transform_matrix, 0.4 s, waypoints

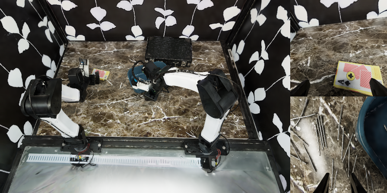R 254 -21 58, 8 33 -94, 95 -31 -3, 29. L 403 324 81, 92 4 -40, -1 -99 -12, 95. Camera -193 -35 842, 50 3 -87, 3 -100 -2
right matrix: 0.304 0.950 0.075 0.254 0.890 -0.311 0.332 -0.021 0.339 -0.034 -0.940 0.058; gripper: 0.029
left matrix: 0.402 -0.014 0.916 0.403 -0.119 -0.992 0.037 0.324 0.908 -0.124 -0.400 0.081; gripper: 0.095

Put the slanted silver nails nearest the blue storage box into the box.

right matrix: 0.386 0.907 0.170 0.270 0.824 -0.421 0.379 -0.007 0.415 -0.006 -0.910 0.011; gripper: 0.030
left matrix: 0.401 -0.014 0.916 0.403 -0.119 -0.992 0.037 0.324 0.908 -0.124 -0.400 0.081
